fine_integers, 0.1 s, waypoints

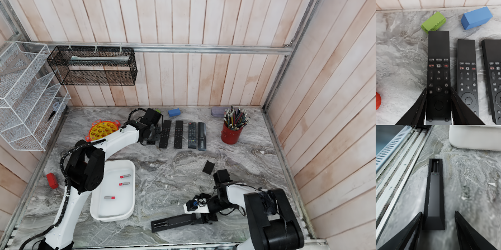R 168 -136 22, -16 74 -65, 97 24 3, 60. L 546 66 38, 57 -1 -82, 0 -100 1, 41. Camera -86 -97 879, 64 -1 -77, 2 -100 3
16809,-13575,2211,-14601,-18855,-7089,5984,54581,6630,3800,29862,-14,9394,4055

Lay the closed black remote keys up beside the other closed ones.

16030,-13767,1746,-14687,-18626,-6905,6014,54708,6658,2083,29960,-1,9221,2816
